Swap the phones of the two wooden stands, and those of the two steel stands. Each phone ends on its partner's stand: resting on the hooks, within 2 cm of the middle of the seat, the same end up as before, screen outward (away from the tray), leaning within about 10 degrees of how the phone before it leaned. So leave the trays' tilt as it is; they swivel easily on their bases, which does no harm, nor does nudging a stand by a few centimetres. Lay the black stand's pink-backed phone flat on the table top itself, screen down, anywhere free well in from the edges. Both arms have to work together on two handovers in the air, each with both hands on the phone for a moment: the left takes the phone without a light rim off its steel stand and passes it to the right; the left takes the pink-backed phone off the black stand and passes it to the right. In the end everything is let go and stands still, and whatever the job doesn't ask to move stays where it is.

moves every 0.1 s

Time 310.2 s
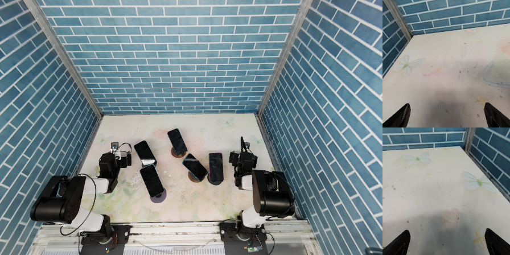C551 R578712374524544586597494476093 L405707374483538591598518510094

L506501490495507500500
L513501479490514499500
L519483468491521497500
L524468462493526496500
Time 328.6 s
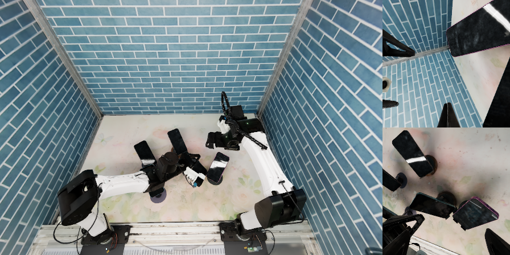C551 R533666356463588529593535512093 L515679350576527559467594500000

R482490484489497505500 L494494507510490503500
R485495487492497504500 L497495504508492502500
R487498491494497503500 L499496502507493502500
R488499495495497502500 L501498499506494502500
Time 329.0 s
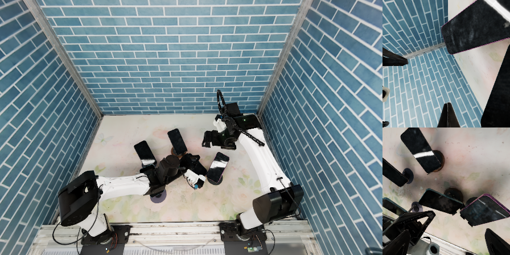C551 R528664355460589523592538513093 L514680349573527563462592504000

R488499498496497502500 L502498499505494502500
R489499498497497502500 L501500500504494502500
R489498498498497502500 L501501500503494502500
R489497499498497502500 L501503500503495502500
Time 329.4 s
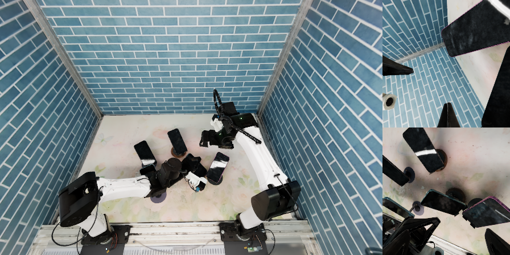C551 R526665356459589522591538515093 L516680347572527565460592506000

R491497499499498502500 L500503502503495502500
R494497499 L499503504502495502500
R496498497 L498503505502495501500
R496498497 L499504505501495501500
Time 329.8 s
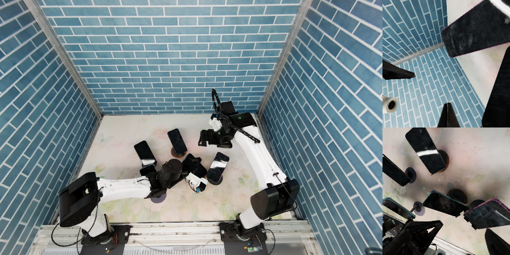C551 R524664356459588522591538516093 L516680346571526565459591507000

R497498497 L499503505501496501500
R497498496 L499503505501496501500
R497498497 L500504504501497501500
R498499497 L501503503
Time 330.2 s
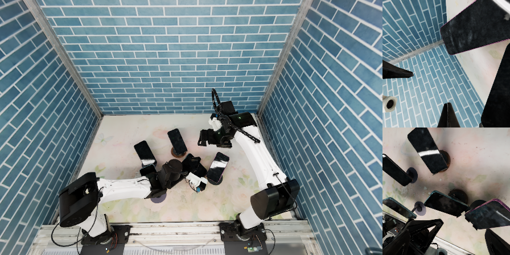C551 R523664356458588522590539516093 L515680347569527568459591507000

R499500497 L502503502
R500501497 L502501502
R500501498 L502498501
L502496501
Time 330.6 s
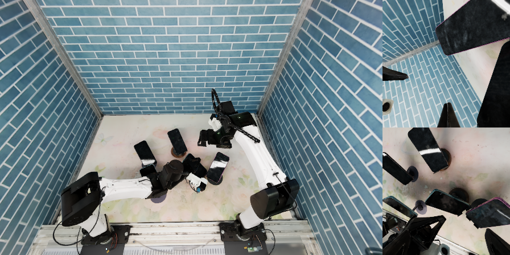C551 R523664355457588520590540516093 L515682347568528568457590506000

L502495501
L502496501
L502496501
L501496500
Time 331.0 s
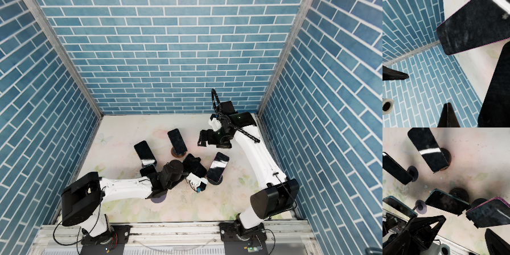C551 R523664355457588520590540516093 L515682347568527568457590506000

L501497500
L501497500
L501497500
L501498500
hold
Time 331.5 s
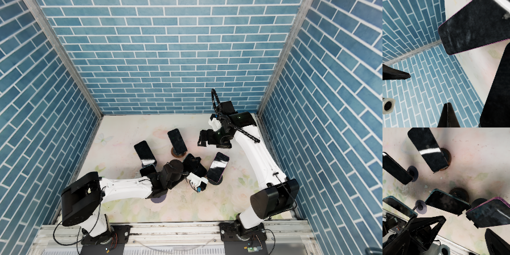C551 R523664355457588520590540516093 L516681347568526568458591507000

hold
hold
L501503500494495496500
L501506499489489492500
L504509497484485488500
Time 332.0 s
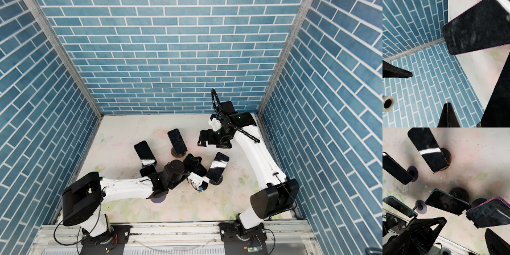C551 R523664355457588520590540516093 L517680347567525570463593502000

L504513496480483487500
L502516497479482486500
L500516498478481486500
L500517497478481486500
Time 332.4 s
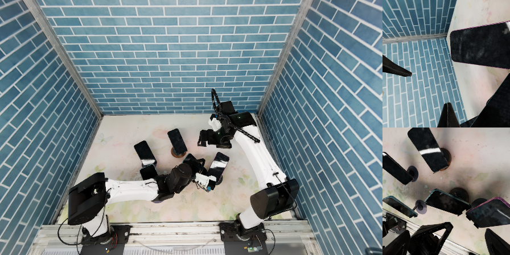C551 R523664355457588520590540516093 L521681345562528574480596481000

L500516496477481486500
L499516496477481486500
L498517496478481486500
R501498506502497503500 L497518496478481487500
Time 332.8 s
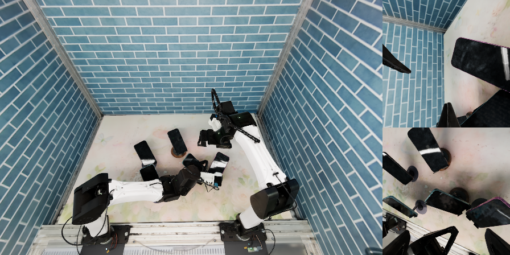C551 R523664355457588520590540516093 L524681343556532577501592461000

R501497512504494505500 L497519496479481488500
R503496520507492508500 L496518495479482488500
R507496527508492510500 L495517495480482488500
R510495529510491512500 L495517495480482489500
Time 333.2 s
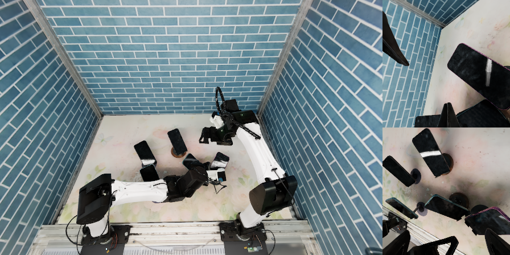C551 R525664361451585521587545520093 L526682342551537578522581446000

R511495530510490514500 L496517495480482489500
R511495528511490514500 L496518495480483490500
R510495527511490515500 L495518494480483490500
R509494525511490515500 L497520492479484490500
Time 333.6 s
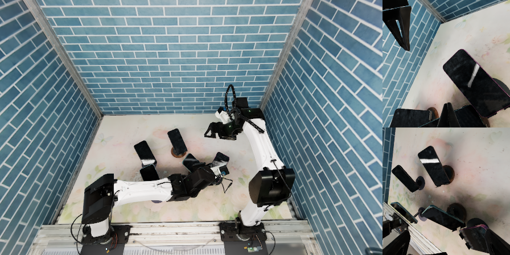C551 R531665370440577524580554528093 L529682341547543577542565437000

R509493524510490515500 L498520491478485490500
R509494520508491515500 L498521491478485490540
R509495516506491516500 L497521491478485491540
R509496515506491516500 L497521494479484491540
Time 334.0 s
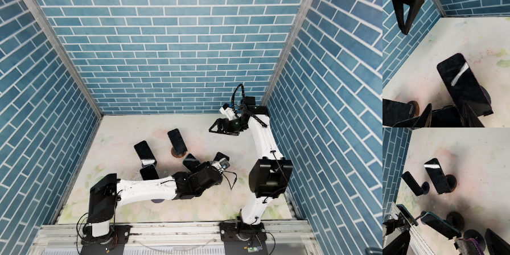C551 R536665378430567524571561535093 L531683339545550574560545434044

R509495516506491516500 L496521496479484491540
R510495518506492516500 L496522496479484491540
R511494518506492517500 L496522495479484491525
R506494510505494513500 L494520496484488496510
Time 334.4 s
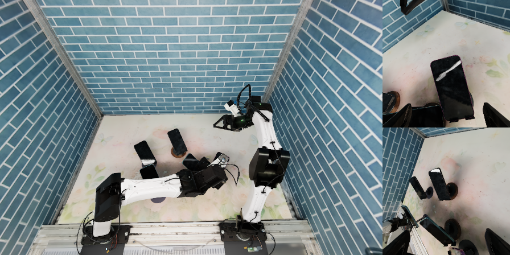C551 R540666385422558524562567541093 L534684339544555571573525436090

R506494508503495512500 L493520497485489497500
R505494506502496510500 L493521498486490498500
R506494509502496510500 L494520499487491498500
R506497504501498508500 L493519499489493500500
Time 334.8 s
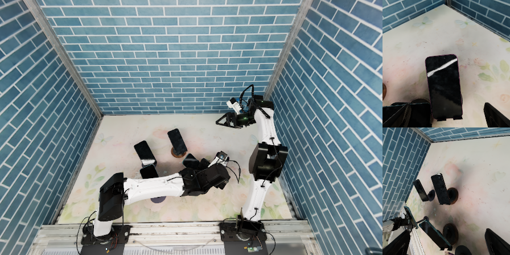C551 R543666391417551523555569547093 L536685338544560567580508440092

R504499502500498507500 L493517500492494501500
R503498501500499505500 L493515503494495502500
R503498504500499505500 L493514505495495503500
R504500504499500504500 L492514506496495503500
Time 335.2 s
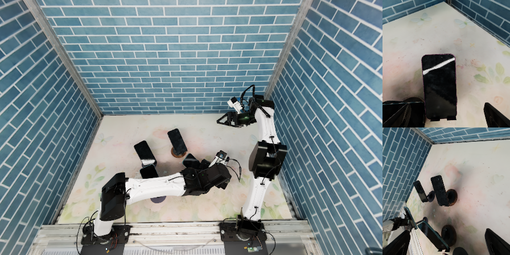C551 R544666393416550523554569548093 L537686338545561566582502443092

R504500504499500504500 L492514507496495503500
R504500503499500504500 L491514507496495504500
R504499502499500504500 L492514506496496504500
R503499500498500504500 L491514505497497505500
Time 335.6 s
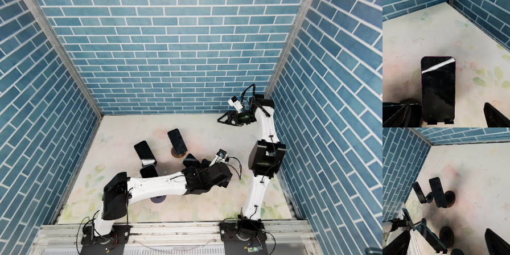C551 R545667395416550524554569548093 L538686339545561566583499445092

R502499498498500504500 L489514503497498506500
R501499497498500504500 L488514503498498506500
R501499496498500504500 L488514504498498506500
R501499496498500504500 L488514504498498506500
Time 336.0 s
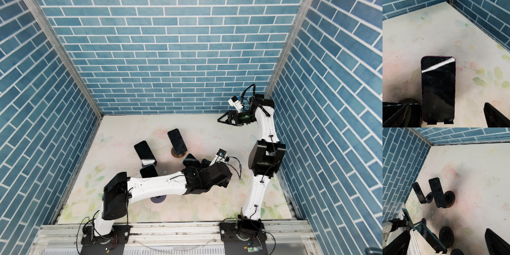C551 R545667395416549524554569548093 L538686339544561566584498445092

R501499496498500504500 L489513503498498506500
R501499496498500503500 L491512501499499505500
R500500497499499503500 L495509499499499504500
R499501498 L497506499
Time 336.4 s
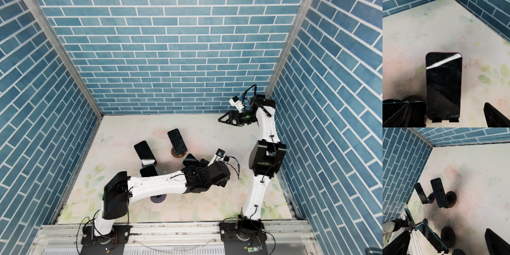C551 R546666394415547524553570548093 L536689340541564565584501446092

R499502499 L498505499
L499502500
hold
hold
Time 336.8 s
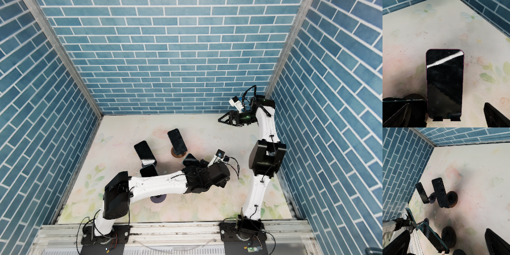C551 R545666394415547523552571548093 L536690340540565565584501446092

hold
L508503511501502500500
L516508521501504500500
L521510530501504499500
L524506534501503497500
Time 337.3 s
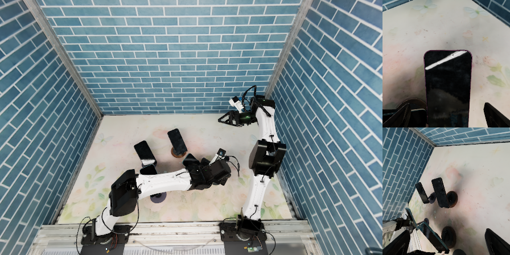C551 R545666394415547523552571548093 L537696346537567565585504447092

L523499528501503496500
L523494522502503495500
L519494515501503495500
L516496513501503496500
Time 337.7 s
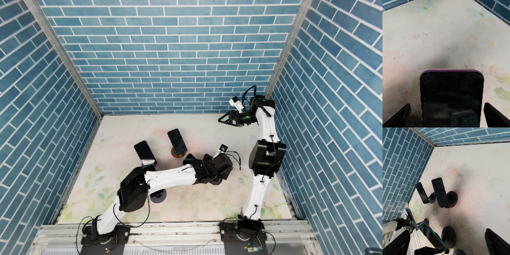C551 R545666394415547523552571548093 L541699352537566565585504447092

L513496511501502496500
L512495511501501496500
L511492508501501496500
L511489506502501496500
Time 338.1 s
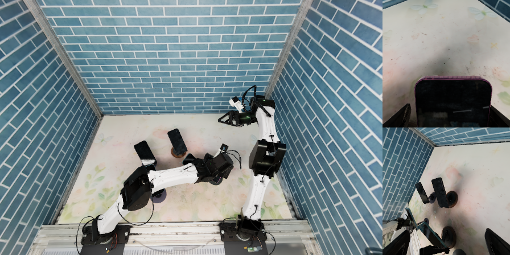C551 R545666394415547523552571548093 L542701355537567565585504448092

L508488504501502496500
L507489503501502496500
L507489503501502497493
L507489503501502497493
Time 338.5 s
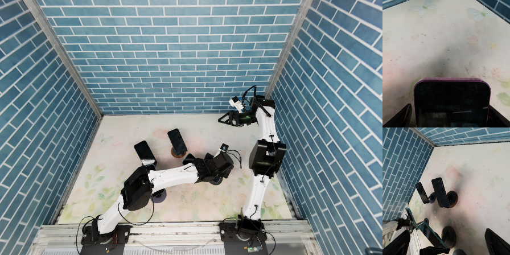C551 R545666394415547523552571548093 L543701355537566565585504447088

L507489503501501497486
L505493502501501498486
L502498501501501499486
L501502500500501500486
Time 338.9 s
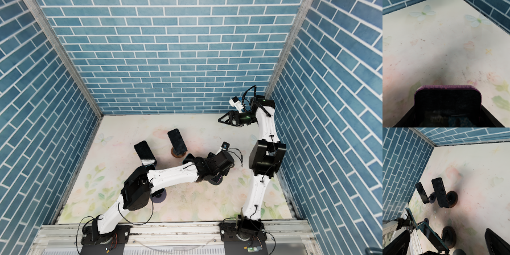C551 R545666394415547523552571548093 L544698355540565565585502447071

L500502500500500500486
L500502500500500500493
L500502500500500500493
L501499504500500500493
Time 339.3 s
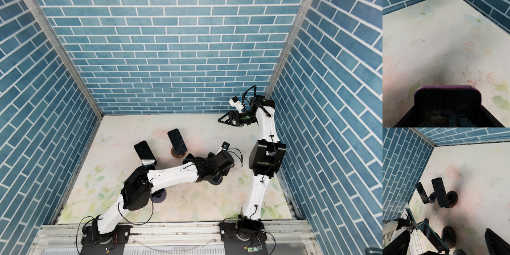C551 R545666394415547523552571548093 L544698355540565565584502446071

L503496508
L505491510
L506487511500501501490
L505473506498503500490
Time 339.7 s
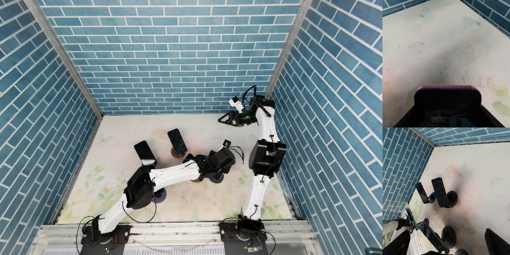C551 R545666394415547523552571548093 L547697358540565564584502446071

L505460501497505500490
L503449497498507493490
L499444495499509488490
L495451493499509487490
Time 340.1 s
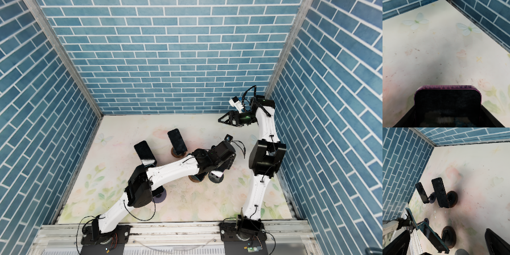C551 R545666394415547523552571548093 L548691359546566559580497441071

L490437494499510482490
L489421494500511476490
L492425495502509478490
L497429495503508479490
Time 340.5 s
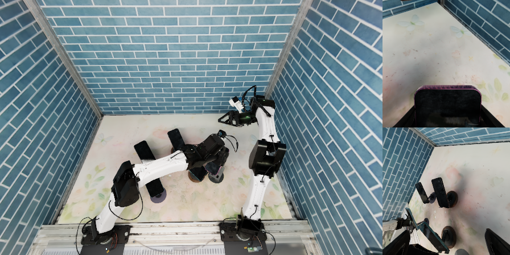C551 R545666394415547523552571548093 L543682359557563552575485436071

L493434493501510477490
L483440488498512476490
L483444490498510478490
R492495495503500503500 L481433492499511474490
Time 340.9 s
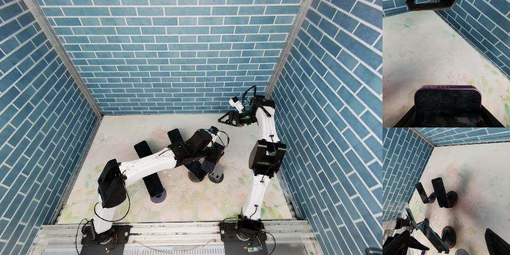C551 R545667394414547523551571548093 L536677358568558545568473431071

R484490491506499506500 L481427489499513471490
R483484491508499506500 L483437486499512475490
R479467484514497508500 L483438486499513475490
R473460475517496511500 L484440485499514475490
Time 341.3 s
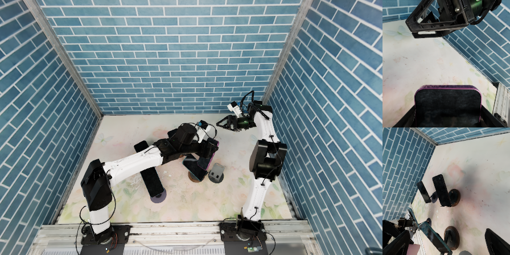C551 R542671390412542522548575546093 L529669358580548536556459428071

R470462467516495512500 L480445482499515476490
R469464466515494514500 L476444483499515475490
R470464468516493515500 L475441482500515474490
R472467468516493516500 L476441481500516475490
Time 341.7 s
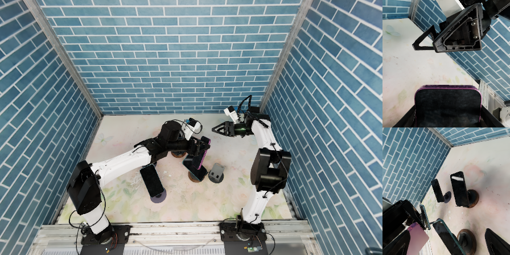C551 R534666378407530520536577553093 L520664357590536525542446427071

R471465468516493516500 L473441479501517475490
R470462468518493516500 L471442477501518475490
R472459471519492515500 L470446476501517476490
R473458470519494514500 L468448475502517477490
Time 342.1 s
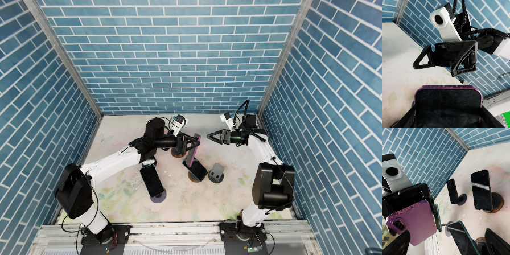C551 R526663367403515518523577560093 L510657357597521515525436427071

R475459470518495513500 L465451475503517478490
R475460466517496512500 L461454474503517479490
R478459470517497510500 L468457476504515483490
R473463464516497511500 L472468479503511487490
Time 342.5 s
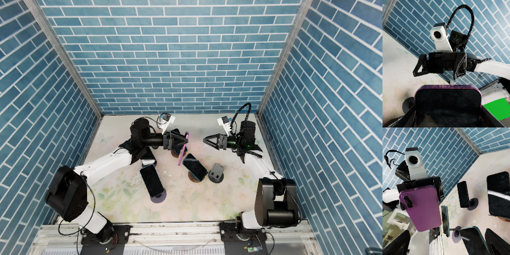C551 R520660360401505516514576564093 L499652356600506505508432427071

R470466459515496512500 L476478482501507491490
R470470459514497513500 L477488486499504494490
R473472464514499512500 L479491490499502496490
R482470474514502511500 L485488490501502497490
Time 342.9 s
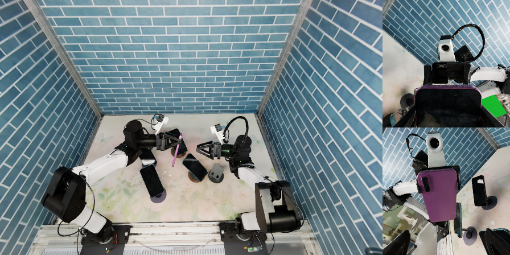C551 R511661348400497508503576565093 L493654356600503504505428431071

R487471485513503508500 L491484488503503497490
R491475493511503506500 L495481487504503497490
R490482496509503504500 L497481487504503497490
R491488496507503503500 L497482487504502497490
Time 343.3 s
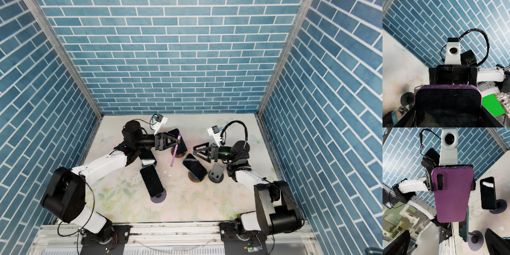C551 R508658345400494506500573568093 L492654355600503503504428431071

R492490498506503503500 L497482488504502497490
R493491499505503503500 L497482488504502497490
R493491499505503503500 L497484490503502497490
R493493500505503502500 L499491493
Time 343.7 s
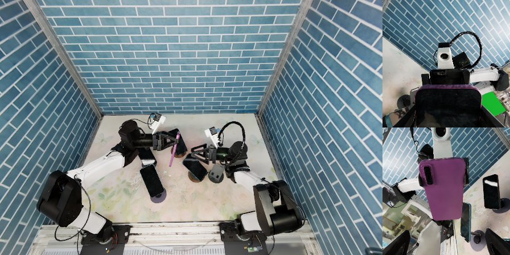C551 R506659343400494503498574567093 L491649353600500502501431428071

R494493501505504502500 L500499498
R496492503506504502500 L501504500
R498491503506505503500 L501504501
R499490503506505503500 L501503501
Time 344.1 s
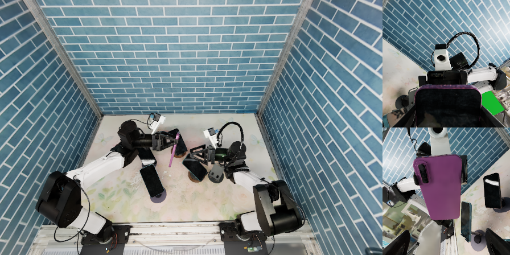C551 R505660343400494503498574567093 L491649352600499501500430428071

R499490503506505503500 L501502501
R498488503506504503500 L501502502
R499489503506504502500 L501502502
R500490501505503502500 L501502502
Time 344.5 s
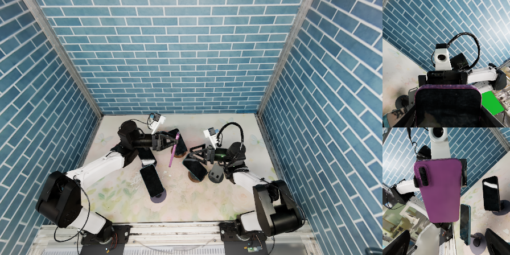C551 R504659344400493506499573568093 L491649352600499501500430428071

R500492501504502501500 L501502502
R500494500 L501502502
R500497500 L500502501
L500502501
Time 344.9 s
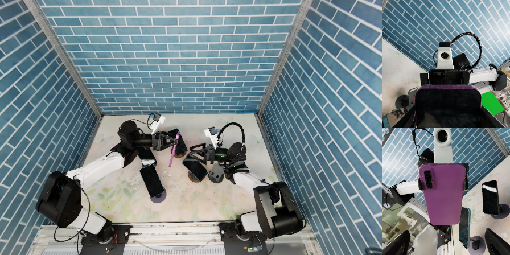C551 R504658344401492507499571571093 L491649352600499501500430428071

L500502501
L501502501
hold
hold
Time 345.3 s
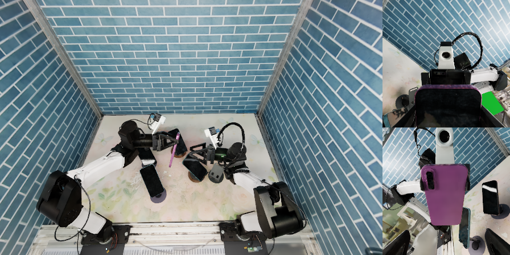C551 R504658344401492507499571571093 L491650352600500501501430429071

hold
hold
hold
hold
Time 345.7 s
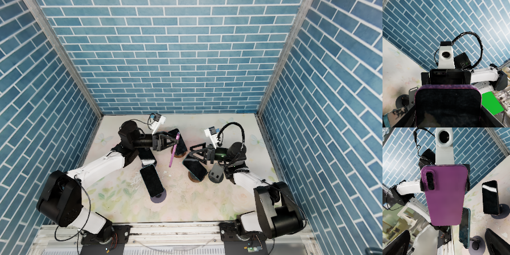C551 R504658344401492507499571570093 L491650352600500501501430429071

hold
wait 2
R491501501
R482501504500502500500
R477500505
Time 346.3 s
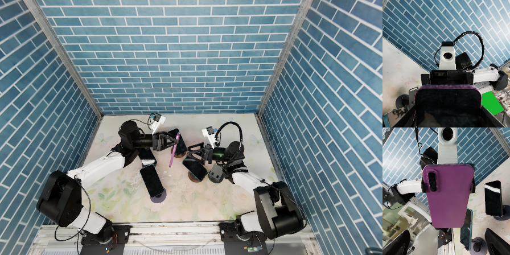C551 R501657343400492505498570571093 L491650352600500501501430429071

R478502507499504500500
R481503509498505500500
R483503509498504500500
R484504510498504499500
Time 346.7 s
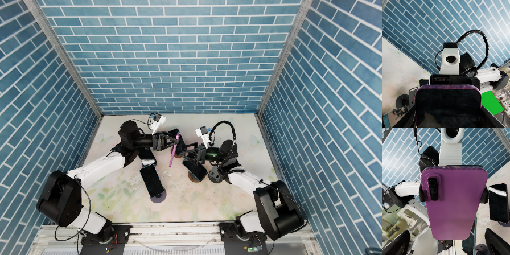C551 R495656342401491506498570572093 L491650352600500501501430429071

R485505510498504499500
R487507509497503499500
R488508509497503499500
R492508508497503499500
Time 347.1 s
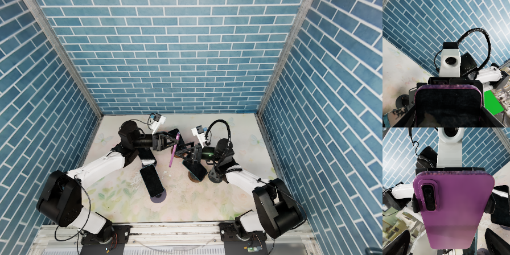C551 R491655343401492507499570571093 L491650352600500501501430429071

R492506507
R492505506
R491503506499501500500
R492504506
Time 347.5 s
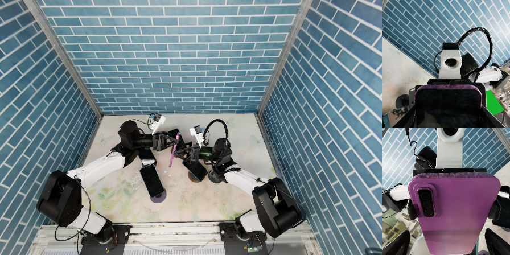C551 R489655344401492507499570571093 L491650352600500501501430429071

R493504506
R493504504
R495504504
R496505505
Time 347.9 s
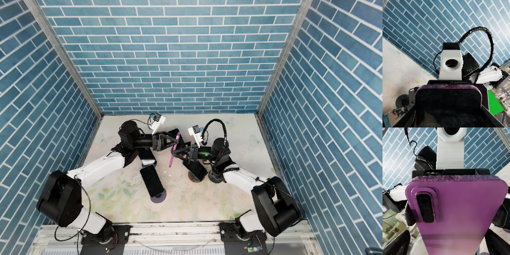C551 R487655343401492507499570571093 L491650352600500501501430429071

R498505505
R498505505
R498505505
R498505505
R498504504499500500493
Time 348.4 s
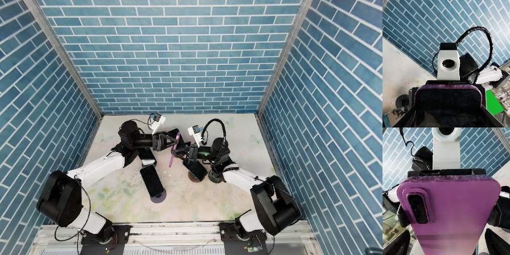C551 R487656344401492508500571570093 L491650352600500501501430429071

R498502502500500500493
R499499500501500501486
R500498499501500501486
R500498499501500501486
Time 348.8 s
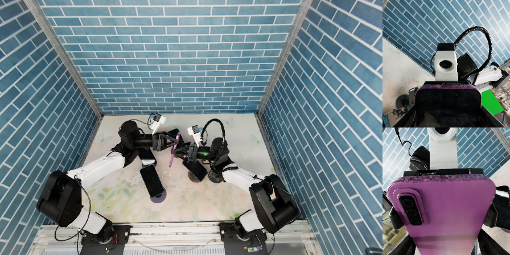C551 R486656345401492508500571570073 L491650352600500501501430429071

R500499500501500501486
R501500500500500500486
R500500500500500500493
R500500500500500500493
